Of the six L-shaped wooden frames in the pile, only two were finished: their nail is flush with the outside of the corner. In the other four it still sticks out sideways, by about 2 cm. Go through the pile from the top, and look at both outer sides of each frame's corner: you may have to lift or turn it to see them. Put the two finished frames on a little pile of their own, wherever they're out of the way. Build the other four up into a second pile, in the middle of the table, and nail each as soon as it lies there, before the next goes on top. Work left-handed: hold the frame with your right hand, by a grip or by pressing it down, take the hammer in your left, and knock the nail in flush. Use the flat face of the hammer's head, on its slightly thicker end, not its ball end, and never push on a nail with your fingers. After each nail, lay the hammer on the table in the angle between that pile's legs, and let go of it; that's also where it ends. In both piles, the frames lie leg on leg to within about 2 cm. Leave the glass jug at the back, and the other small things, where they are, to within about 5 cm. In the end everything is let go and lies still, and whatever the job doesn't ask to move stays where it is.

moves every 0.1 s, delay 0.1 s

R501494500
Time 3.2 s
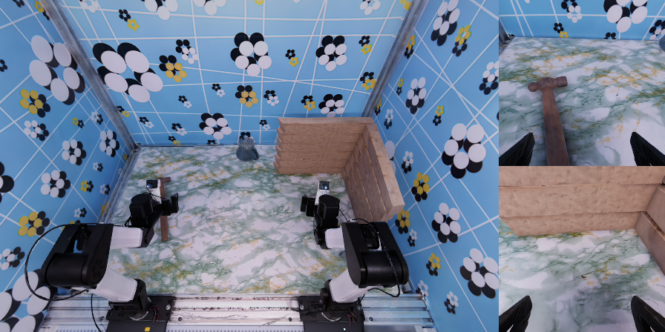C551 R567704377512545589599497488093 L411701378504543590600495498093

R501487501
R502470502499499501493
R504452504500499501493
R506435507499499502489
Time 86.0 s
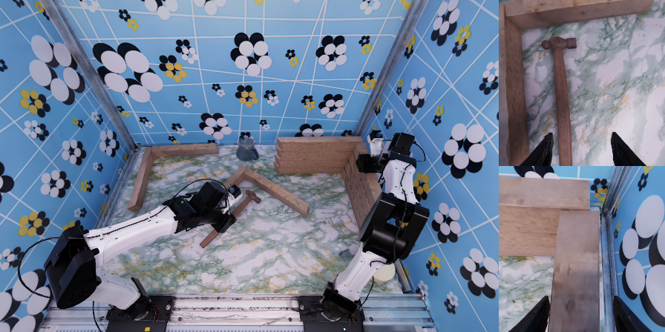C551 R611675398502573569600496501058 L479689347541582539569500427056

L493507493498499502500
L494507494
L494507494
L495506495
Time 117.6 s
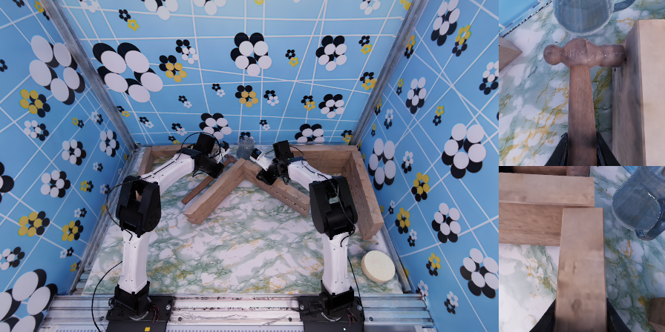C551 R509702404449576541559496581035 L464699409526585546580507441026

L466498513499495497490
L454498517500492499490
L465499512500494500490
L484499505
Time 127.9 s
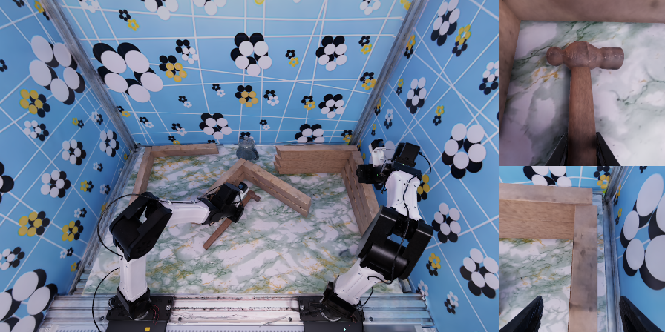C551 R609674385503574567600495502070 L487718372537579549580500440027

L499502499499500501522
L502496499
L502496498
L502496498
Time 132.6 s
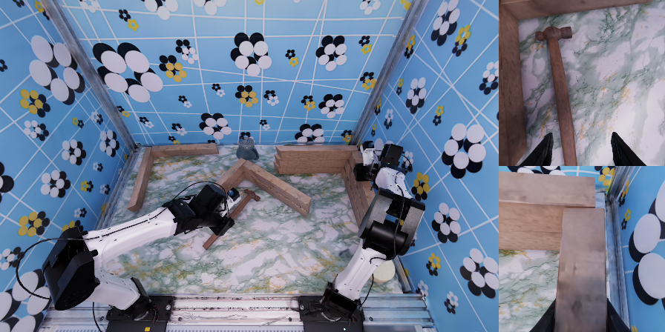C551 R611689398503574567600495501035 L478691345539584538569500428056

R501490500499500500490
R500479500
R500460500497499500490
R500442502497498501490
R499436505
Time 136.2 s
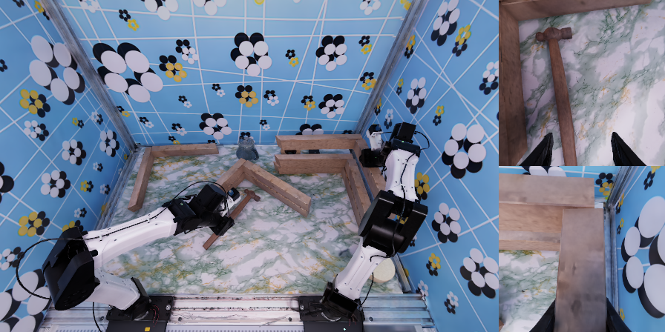C551 R608671397499579562600497505035 L478691346540584538569500428056

R463490495502491499490 L499496501
R464491495502491499490 L498493502
R460497491501491499490 L497490502500500499500
R454499492500489499490 L494484502500500499506
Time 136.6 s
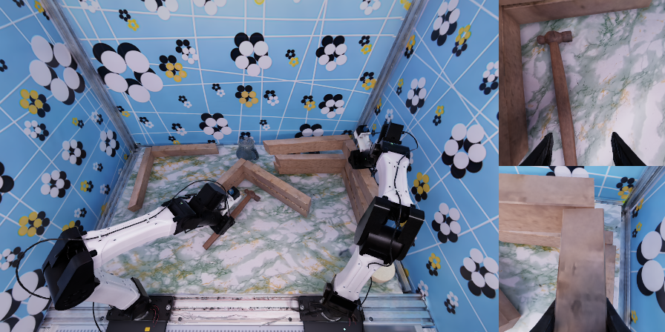C551 R597669395495578562599497512035 L479689346540583539569500428056

R451498494500489499490 L491478503500500499506
R455497495500489499490 L491473503
R457498495501490499490 L491468503500501498500
R458499495500491499490 L489467502500502499500
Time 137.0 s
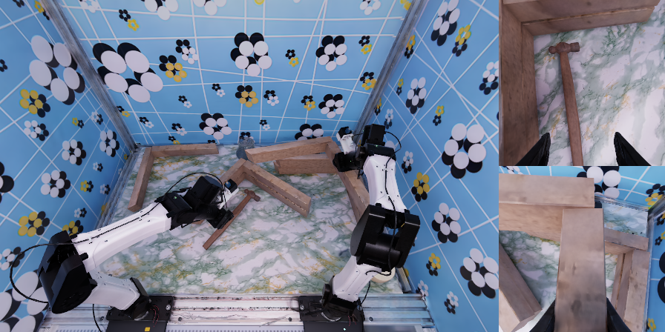C551 R581668393487578561597497524035 L477681349541581542570501429062

R458500496500491499490 L487467502499502499500
R457500497500491499490 L487466502499502499505
R458501497499492499490 L487467501499502499505
R460501497499493499490 L488468500
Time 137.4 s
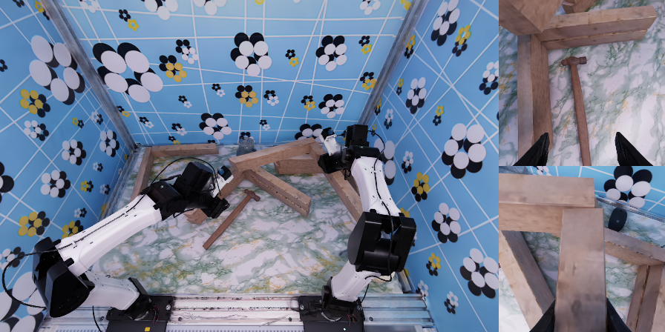C551 R566667392480577560593497536035 L474668353543578545571502429065

R461501498499493499490 L488468500498503499500
R460501498499493498490 L488467501498503499500
R461501499500494498490 L489471501498502500500
R460501500500494498490 L490478504497503500500
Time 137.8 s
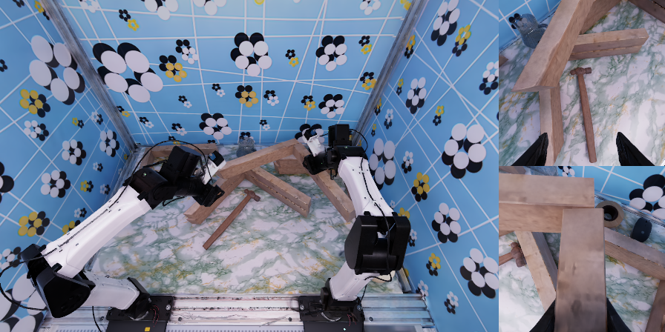C551 R551667391473578557589497546035 L470653356546575548571502430066

R461500502500494498490 L492485508496503501500
R462500504500494498490 L492492512495503501500
R461499507501494498490 L493499517495503501500
R460499510501494498490 L494504522495503501500
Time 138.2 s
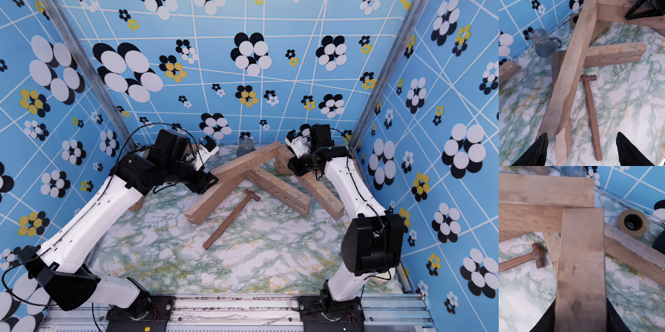C551 R537667389468578554584497554035 L467643360547573550571502430066

R460499514501494498490 L495507525495503501500
R459501516500494498490 L496512530496504501500
R460503516500494498490 L497515532496504500500
R463504514499494498490 L497516532496504500500
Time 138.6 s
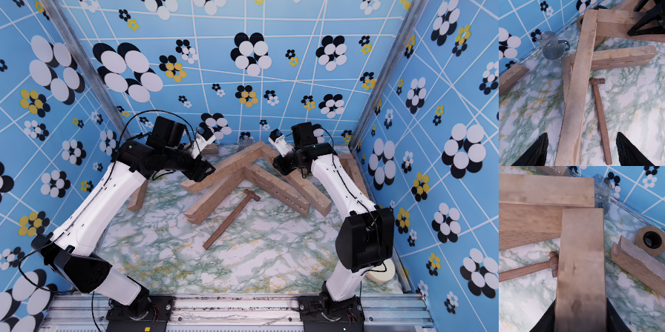C551 R522666390462577551578497562035 L463642370546574550572502430066

R474505511499496498490 L500514523497504500500
R478505510499497497490 L501512519497504499500
R481505509499498497490 L502510516497504499500
R481505510499498497490 L501509517498503499500
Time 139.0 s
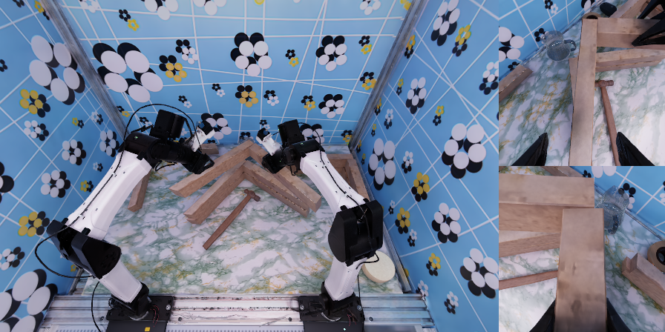C551 R513665391459576549574497567035 L462645379546575549571502430066

R482506509498498497490 L501512515497503499500
R486507508498499497490 L501513511496503499500
R490507508498500497490 L502510510497503499500
R491507507498500497490 L502509508497502499500
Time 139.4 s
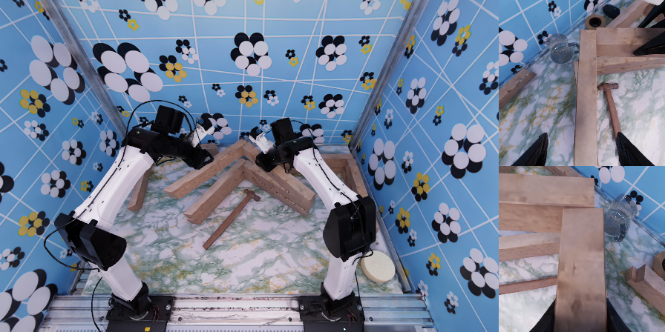C551 R508665393457576548571496570035 L461646383546574549571503429066

R491507507498500497490 L502510507497502499500
R490507508499500497490 L501511508496502499500
R489507507499500497490 L501512509496502499500
R492507507499500497490 L502511507496502499500
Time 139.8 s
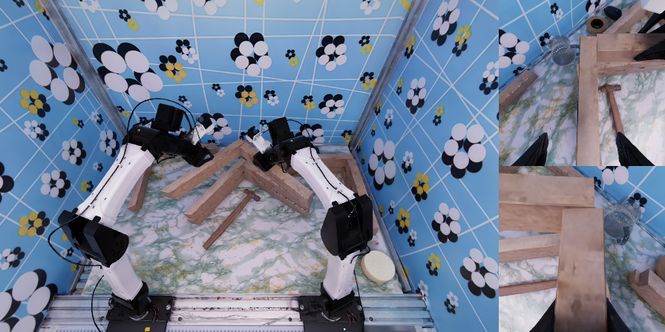C551 R505665393456576547570497571035 L460646386546574549571503429066

R495507507499500497490 L503511503496502499500
R498506507499501497490 L503510500496502499500
R499506507499501497490 L503509500496502499500
R499506507499501497490 L503509500496502499500
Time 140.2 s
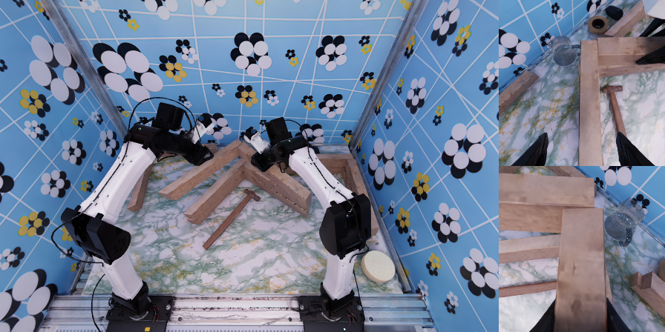C551 R504665393456577547570496572035 L460646387546574549571503429066

R499506507499501497490 L503509500496502499500
R499506506 L502509500497502499500
R500505502 L501507500
R500503500 L500503499
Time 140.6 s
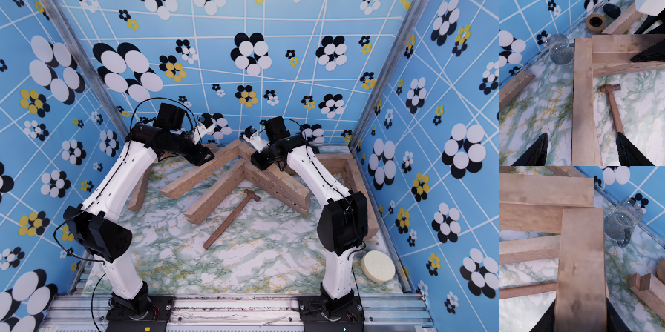C551 R504667395458578547570496571035 L461648387547575546570501428066

L500503499
L500503499
R499498500 L500503500
L500503500
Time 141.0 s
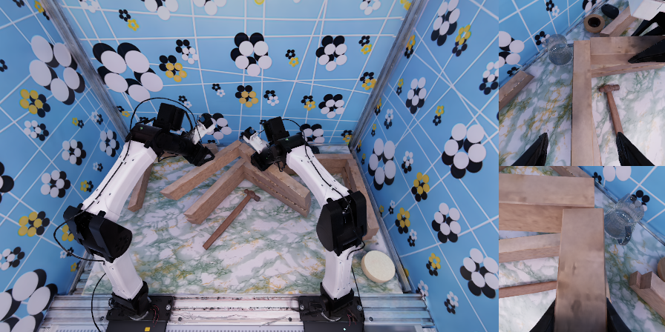C551 R504667395459578546570495571035 L461648387548575546569500428066

L500502500
hold
hold
L500498501
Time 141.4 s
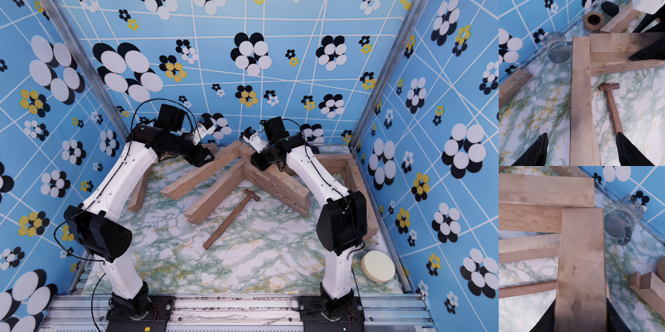C551 R504667395458578546570495571035 L461649387548576545569499428066

L500498501
L503506504
L506513507
L509522510
L510522512
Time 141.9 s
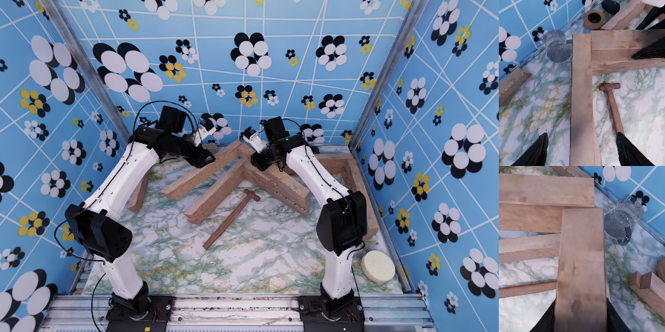C551 R504667395458578546570495571035 L461652388548576544569499428066

L510518512
L511516512502500500495
L510513511502499500495
L508513509
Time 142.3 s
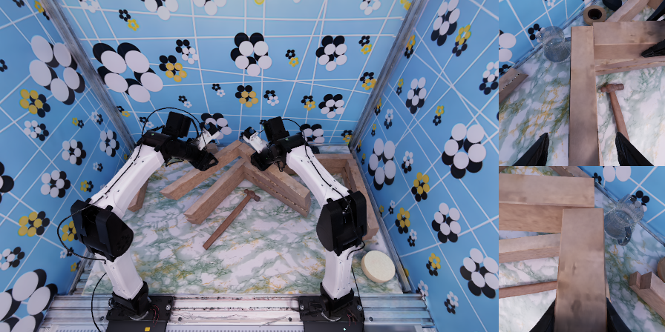C551 R504667395458578546570495571035 L463658390548576544568499427063

L507512508
L505508506
L505507506500498500495
L505508505500498500495
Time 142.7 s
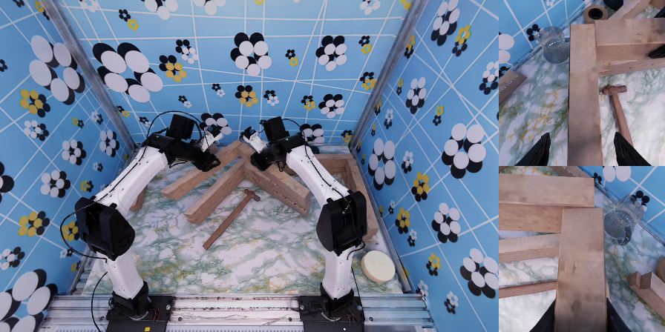C551 R504667395458578546570495571035 L465661392548575545568500427061

L506511505
L506512505
L504509505499499500493
L503506504500498500493
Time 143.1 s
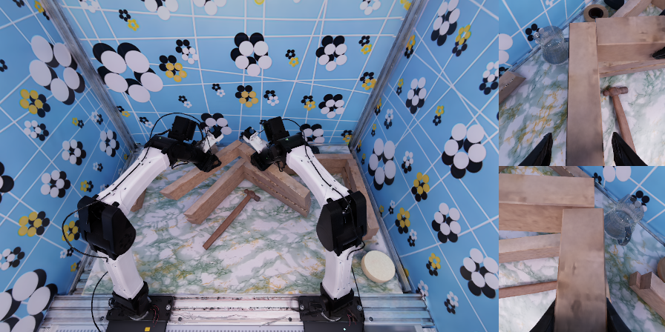C551 R504667395458578546570495571035 L466663393548575545568500427056

L502503502
L502502502
L502500501
L502500501
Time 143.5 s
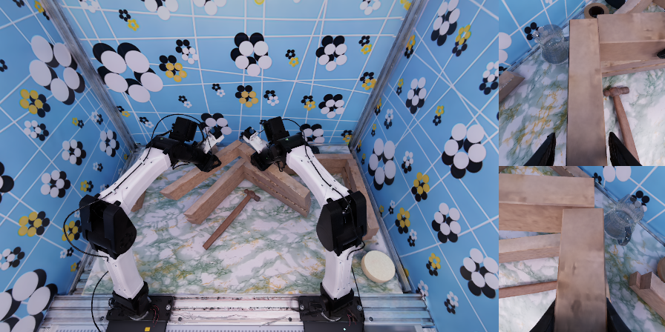C551 R504667395458578546570495571035 L466665393548575545568500427051

L502500501500499500489
L501500501500499500489
L500500501500500500495
hold
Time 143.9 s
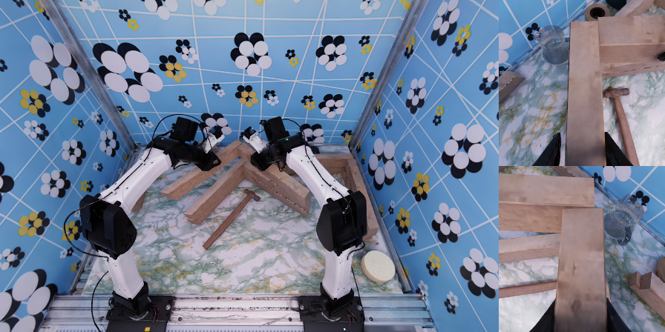C551 R504667395458578546570495571035 L466664393548575546569500428041

hold
hold
L500500500500500500460
L500500500500500500460
L498500502500499501471
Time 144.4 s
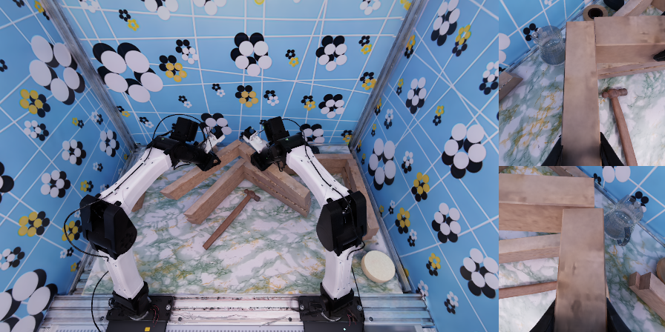C551 R504667395459578547570495571035 L467664393549575545569499427030

L498500502500499501471
L499500501500500501471
hold
hold
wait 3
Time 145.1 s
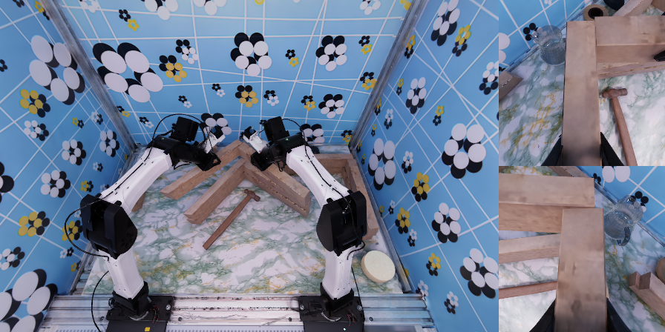C551 R504667395459578547571495571035 L467664393548575545569499427030

hold
R500500499499500500540
R500500499499500500540
R501502499499500500539
R507514496496502496508 L507485499503501494490
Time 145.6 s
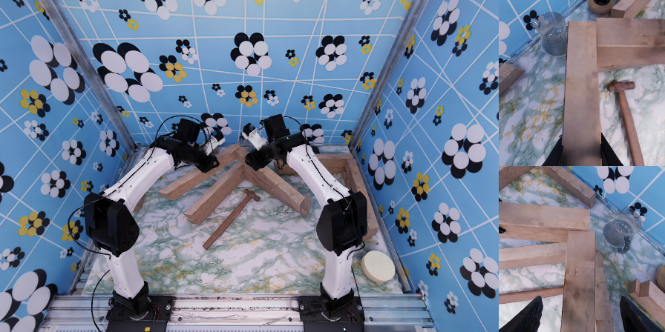C551 R501662396454574549569496572074 L464670393541581543570502429030

R510522495494503494500 L511471500507502490490
R510523495494503494500 L512469501507502489490
R509522495494502494500 L512470500507502489490
R508518496495502495500 L511473498505502490490
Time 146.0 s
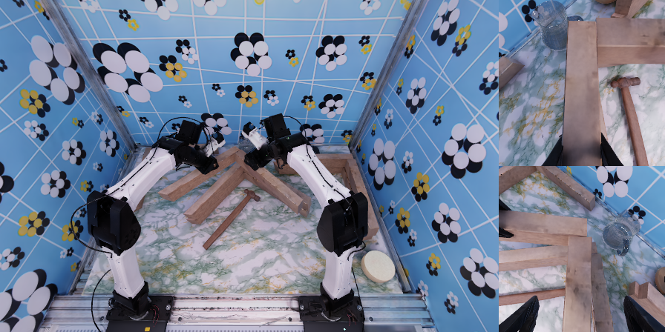C551 R502663396454574549570496572079 L464671394541581543570502429030

R506511498497501496500 L509480498504502493490
R503509499498501498500 L505491499501502496490
R502507499 L502501501
R501505500 L499506501
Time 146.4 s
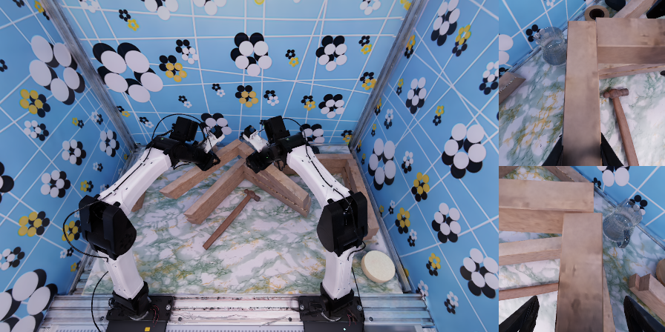C551 R503666395458577547571496571079 L467664393548575546569500427030

L500506501
L499506501
L499506502
L499506502
L500506501
L500505501
L499505501
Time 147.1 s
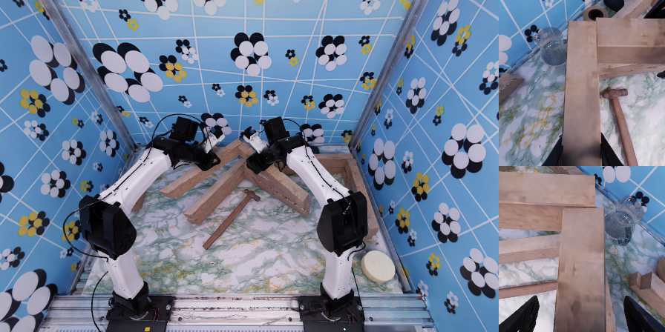C551 R503667394458578547571496571079 L467664393548575545569500427030

L499504501
hold
L499498501
L499497501
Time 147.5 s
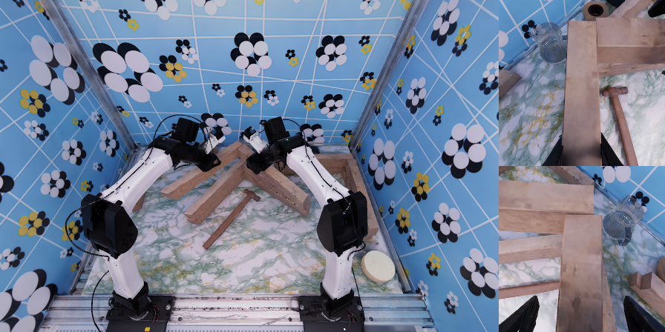C551 R503667394458578547571496571079 L467665393548576544569499427030

L499498501
hold
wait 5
R502495498
R505490495
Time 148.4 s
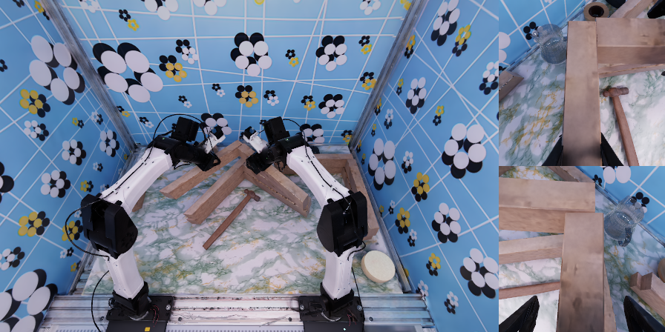C551 R503667394458578547570496571079 L467665393547576545569500427030

R512480487
R518470480
R531464475500502499500 L495501501500498500490
R540461473501504500500 L490501503500497500490
R536468477502504500500 L489502503500497500490
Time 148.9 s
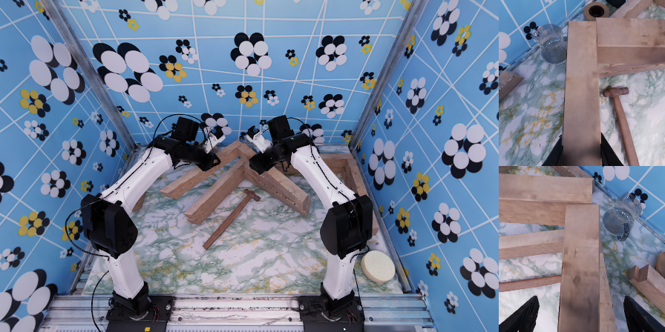C551 R508662391458578546571497570079 L467665393547576545569500427030

R538484480500505499500 L478503505500494499490
R540502481498506499500 L470504507500492499490
R542511484496507498500 L467503507500491499490
R544510487498508499494 L462496508502489499490
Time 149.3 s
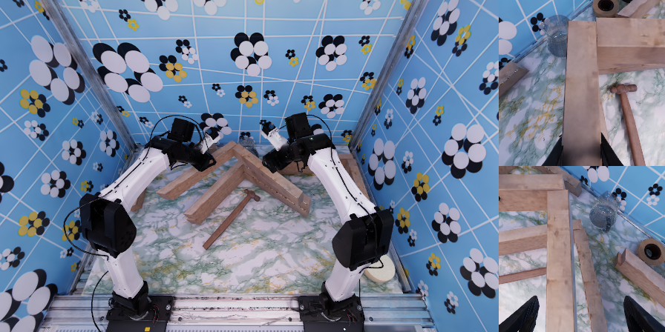C551 R520657387461577550576496565079 L460668395544577545573499431030

R542504490501508500494 L460491509504488498490
R543503490503509500500 L458490509504488498490
R543502493504509500500 L456488510505487498490
R542502495504508500500 L455488511505486498490
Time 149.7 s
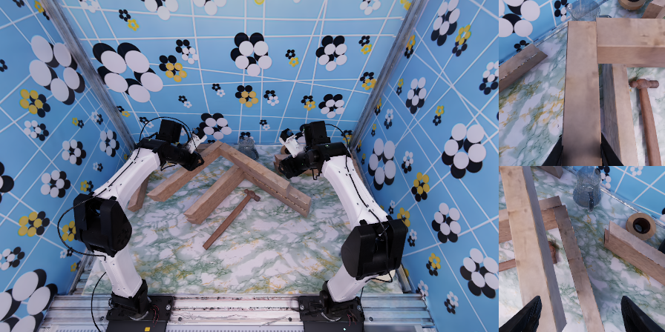C551 R534662384467579552583497556074 L447671399538578549580499440030

R542503496504508500500 L456489511505486498490
R542506496503508500500 L457490511504486498490
R541507496503508500500 L457490511504486498490
R540507497503508500500 L457491512504486498490
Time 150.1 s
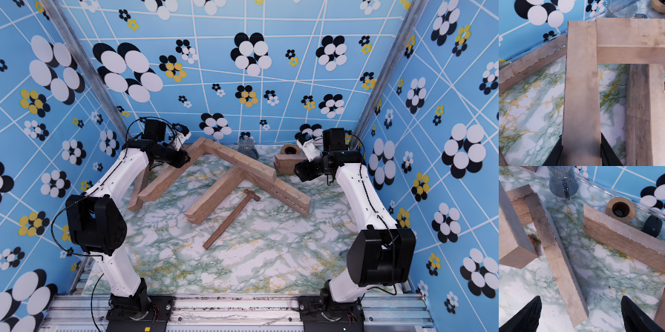C551 R549666383473579556589497546074 L433671403531578555587500451030

R539508498504508499500 L457493513504486498490
R540508499504507499500 L456495515503486499490
R540508499504507499500 L457497516503486499490
R540508500504507499500 L457500519503486499490
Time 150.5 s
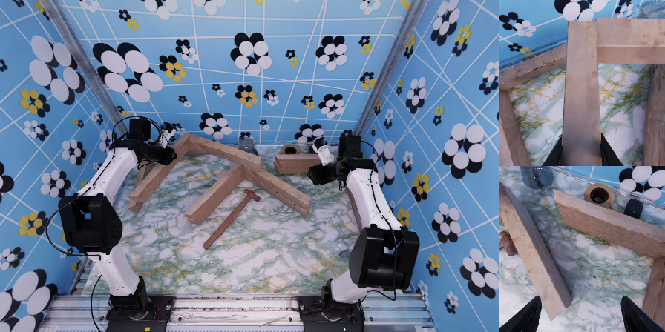C551 R563671383479578559593497537074 L419671406523577559593500463030

R539510500503508499500 L456501522503486499490
R539511501503507500500 L456500524503486499490
R540513502502508500500 L455500524504486499490
R541516503501508500500 L456501524504486499490
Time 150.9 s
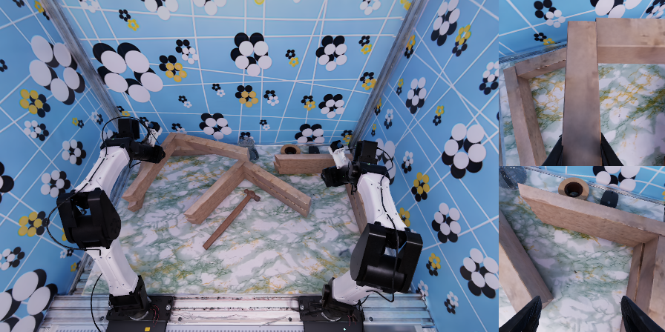C551 R577674383486577563596496526074 L405674410516578561597500475030

R540520503500508500500 L457503523504486499490
R540521503500508500500 L458506524504486500490
R541520503500508500500 L458509523504486500490
R541519503500508500500 L458510523504487500490
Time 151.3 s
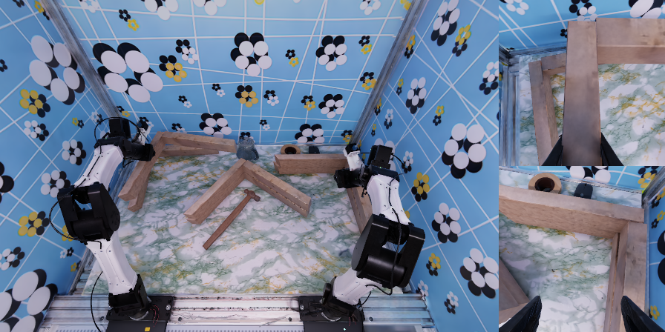C551 R590679384493576564599496516074 L392678415508578562599500487030

R538517503500507500500 L459512523505487500490
R534514503500506500500 L460513523505487501490
R528509504501505499500 L464511522506488501490
R520504504502503499500 L474504518506491501490
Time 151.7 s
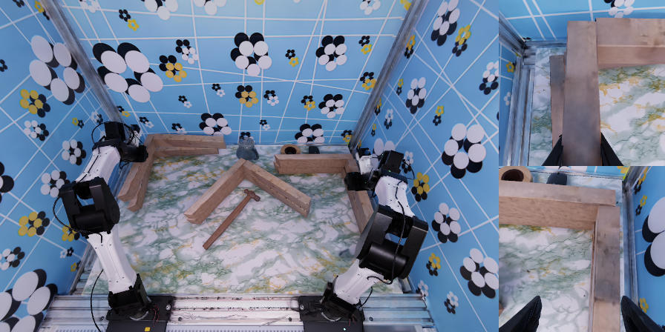C551 R602686384498577564600497507074 L381686419501579562600500498030

R515499505502502499500 L479501516506493501490
R512498505 L483499515507494501490
R511498504501502499500 L484499516507495501490
R511497504 L484500515506494501490
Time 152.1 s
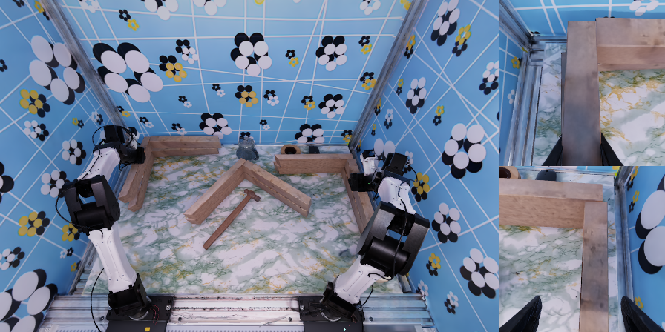C551 R606688385500577564600497504074 L376691421498579562600500503030

R510496503 L485501512505495501490
R510496503 L486499510505495501490
R508496503 L488497510506496501490
R506495503 L489496510506496501490
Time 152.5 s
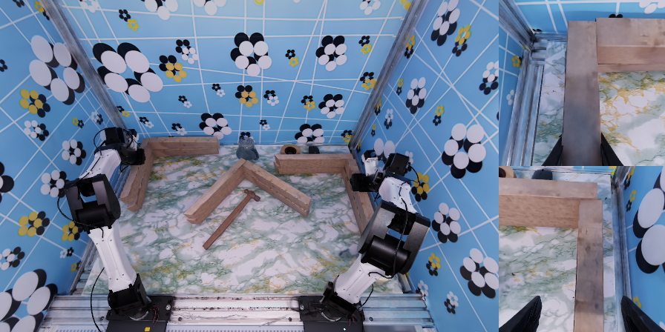C551 R608688385501577564600497503074 L375694422497579562600500505030

R505495503 L491500509506496501490
R505495503 L491504507504496501490
R504496502 L492505505503496500490
R502499501 L492506503502496500490
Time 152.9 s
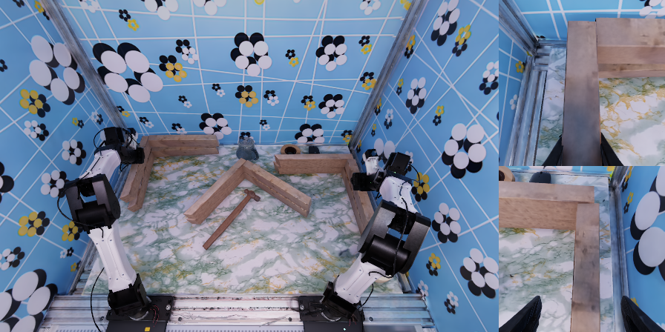C551 R609687385501576565600496503074 L374693424496577564600500505030

L493505503502496500490
L493503503502496500490
L493503503502497500490
L493503503502497500490
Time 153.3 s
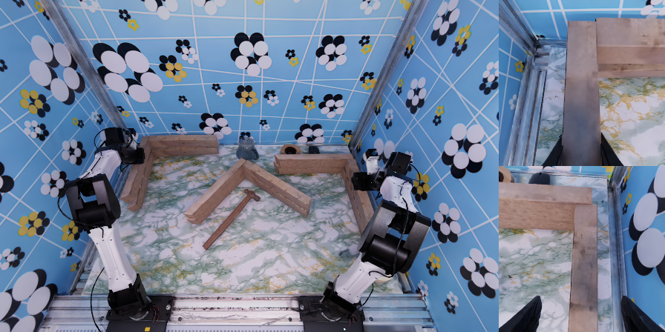C551 R609687386502576565600496503074 L374694424496577564600500506030

L493503502502497500490
L495502501
L497501501
L499499501
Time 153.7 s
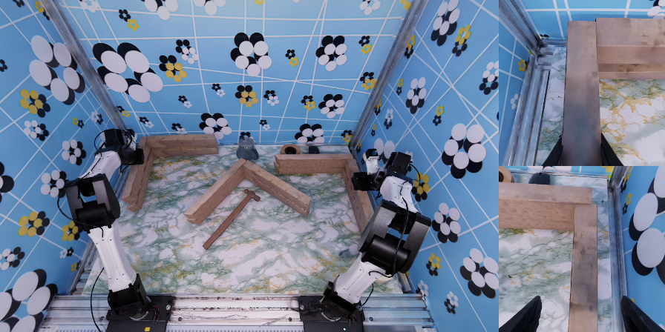C551 R609687386502576565600496503074 L372695424495576565600500508030

L501498501
hold
hold
hold
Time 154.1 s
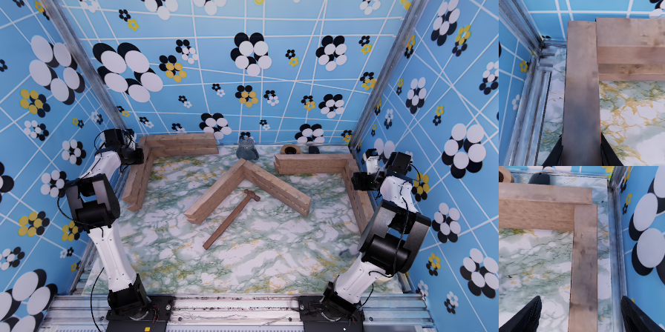C551 R609687386502576565600496503074 L372695425494575565600500509030

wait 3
R501506505 L500502499
R502512511 L500505498
R503520518500501500494 L500509498
R502522521501501499494 L499510498501502500490
R503517519 L499507500
R501511519502501498493 L499504501
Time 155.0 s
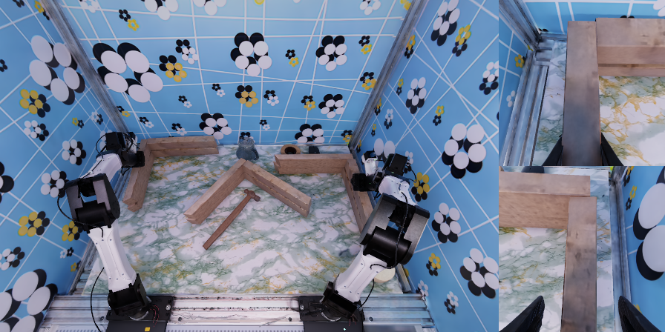C551 R611694389501577563600497503068 L372698424495576565600499509030

R501507517502501498493 L499505500
R501506516502501498500 L499506500
R500506513502502498500 L499507499
R500504510 L499508499
